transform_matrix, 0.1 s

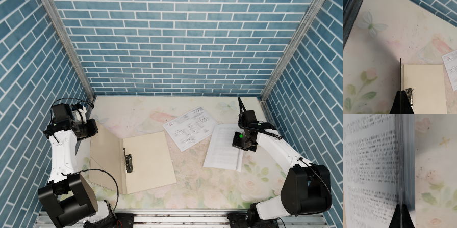R 313 -293 109, 28 -10 -95, -36 -93 -1, 2. L 342 391 204, 61 -15 -78, 21 -91 35, 3. Camera -130 55 896, 63 -1 -78, 0 -100 1
right matrix: 0.888 -0.365 0.280 0.313 -0.350 -0.931 -0.102 -0.293 0.298 -0.007 -0.955 0.109; gripper: 0.002
left matrix: 0.766 0.211 0.607 0.342 0.375 -0.914 -0.154 0.391 0.523 0.346 -0.779 0.204; gripper: 0.003

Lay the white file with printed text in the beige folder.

right matrix: 0.895 -0.345 0.284 0.308 -0.326 -0.939 -0.112 -0.269 0.305 0.008 -0.952 0.110; gripper: 0.000
left matrix: 0.759 0.225 0.611 0.343 0.385 -0.912 -0.142 0.394 0.526 0.343 -0.779 0.205; gripper: 0.000
